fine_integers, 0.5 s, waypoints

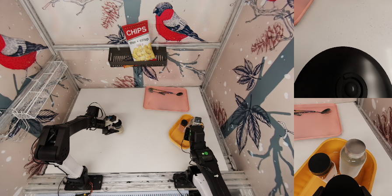R 249 -332 146, 81 -23 -53, -26 -96 2, 40. L 310 148 77, 15 -79 -59, -99 -12 -10, 60. Camera -124 -55 883, 65 0 -76, -2 -100 -1
24865,-33182,14646,26095,-3395,14372,3990,31042,14766,7714,17614,-16438,9883,6002

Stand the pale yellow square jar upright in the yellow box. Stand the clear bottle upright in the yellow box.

25062,-33386,10846,26002,-3360,14798,2538,30846,14773,7515,17594,-16476,9501,4410
